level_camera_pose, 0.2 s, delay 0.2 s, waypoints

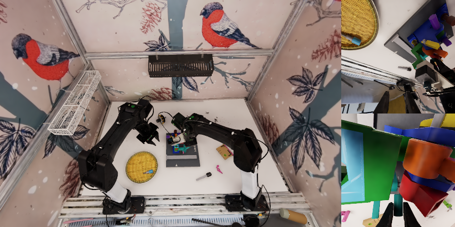R 93 777 424, 6 98 17, -21 -15 97, 11. L -84 667 366, 42 90 -10, 65 -21 73, 22. Camera 883, -1 77 64, 100 1 0
R523694356506598517479485597011 L479667341542590490565479573022

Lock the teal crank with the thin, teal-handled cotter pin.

R523694356505598517479484596000 L479667341541591491565478573021
